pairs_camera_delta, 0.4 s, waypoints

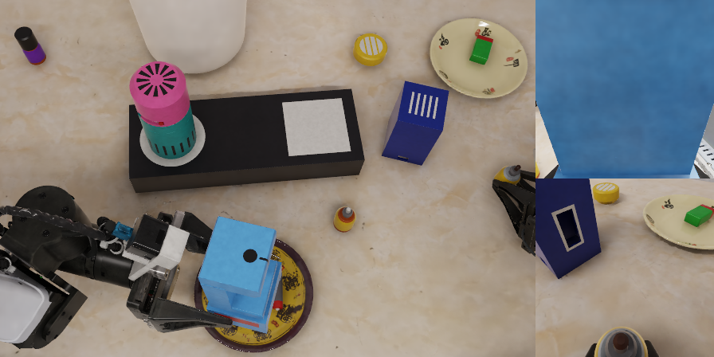R 333 6 785, -48 -55 69, 86 -45 24, 27. L -41 112 587, 97 23 -9, -25 87 -42, 64. Camera 745, 2 -42 -91

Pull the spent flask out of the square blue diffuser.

R: position x=-1 y=+6 z=+14 rotation rx=+0.0 ry=-0.1 rz=-0.1 grip=-27 | L: position x=+0 y=+0 z=+0 rotation rx=+0.1 ry=+0.0 rz=+0.0 grip=-41
